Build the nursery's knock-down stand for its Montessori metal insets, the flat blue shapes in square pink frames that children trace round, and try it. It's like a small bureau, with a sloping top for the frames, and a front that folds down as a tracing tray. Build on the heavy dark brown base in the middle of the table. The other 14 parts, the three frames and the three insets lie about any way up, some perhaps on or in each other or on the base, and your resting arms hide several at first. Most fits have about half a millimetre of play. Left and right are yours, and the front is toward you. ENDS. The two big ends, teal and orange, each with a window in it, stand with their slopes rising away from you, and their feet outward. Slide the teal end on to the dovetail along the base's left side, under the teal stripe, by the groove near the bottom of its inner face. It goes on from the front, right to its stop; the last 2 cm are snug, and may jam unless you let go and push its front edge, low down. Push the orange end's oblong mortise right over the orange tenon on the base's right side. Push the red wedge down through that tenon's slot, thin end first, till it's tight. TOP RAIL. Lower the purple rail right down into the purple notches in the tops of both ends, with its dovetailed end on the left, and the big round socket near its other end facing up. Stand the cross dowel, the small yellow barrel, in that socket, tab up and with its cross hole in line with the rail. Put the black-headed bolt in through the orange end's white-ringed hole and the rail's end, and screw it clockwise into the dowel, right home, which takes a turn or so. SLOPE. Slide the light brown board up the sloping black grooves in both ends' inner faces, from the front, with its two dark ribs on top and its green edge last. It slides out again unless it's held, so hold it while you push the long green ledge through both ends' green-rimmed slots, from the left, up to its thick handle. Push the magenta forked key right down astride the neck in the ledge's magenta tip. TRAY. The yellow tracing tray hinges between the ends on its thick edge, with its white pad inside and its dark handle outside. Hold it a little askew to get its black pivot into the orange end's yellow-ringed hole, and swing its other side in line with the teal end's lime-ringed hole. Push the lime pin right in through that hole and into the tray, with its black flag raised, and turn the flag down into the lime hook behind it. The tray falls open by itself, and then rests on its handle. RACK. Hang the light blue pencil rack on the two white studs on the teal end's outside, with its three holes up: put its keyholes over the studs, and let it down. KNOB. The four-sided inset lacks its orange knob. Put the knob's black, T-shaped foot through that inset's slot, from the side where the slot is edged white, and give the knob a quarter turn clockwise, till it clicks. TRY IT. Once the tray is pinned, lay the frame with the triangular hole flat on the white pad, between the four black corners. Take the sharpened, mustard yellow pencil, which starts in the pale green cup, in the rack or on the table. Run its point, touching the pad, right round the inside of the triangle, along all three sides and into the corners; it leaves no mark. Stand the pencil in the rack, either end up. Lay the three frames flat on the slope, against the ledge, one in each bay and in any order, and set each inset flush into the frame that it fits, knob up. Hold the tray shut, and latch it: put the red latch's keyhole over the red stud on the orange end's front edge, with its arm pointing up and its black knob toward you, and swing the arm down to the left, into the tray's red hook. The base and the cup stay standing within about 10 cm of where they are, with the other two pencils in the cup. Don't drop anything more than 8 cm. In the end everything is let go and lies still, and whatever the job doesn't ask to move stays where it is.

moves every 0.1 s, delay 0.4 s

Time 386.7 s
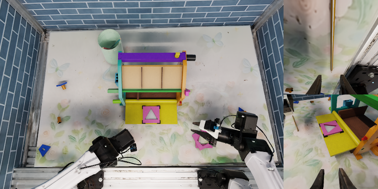C575 R550687267416547528532500595024 L459700241479598494518498402032

L494504497
L495502498
L496500498
L496499498
